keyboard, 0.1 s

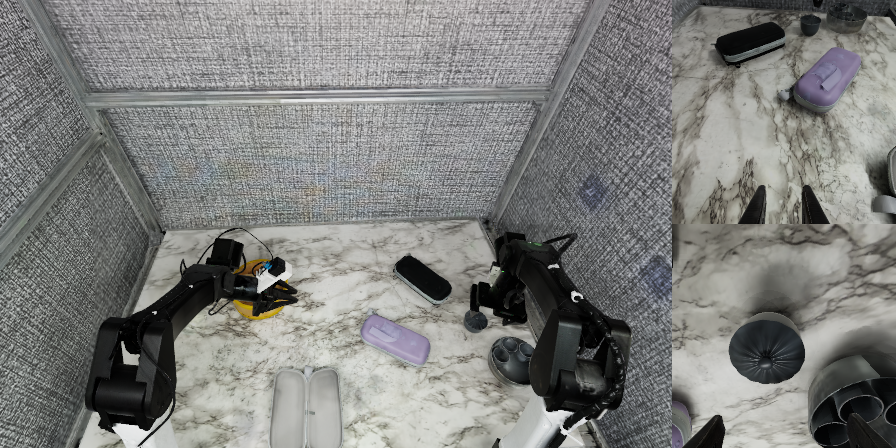R 387 767 416, -1 100 -1, 95 1 -30, 74. L -104 721 447, 89 45 12, 14 -2 -99, 21. Camera 864, 0 72 69, 100 -1 0

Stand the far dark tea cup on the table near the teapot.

R> d4 s10
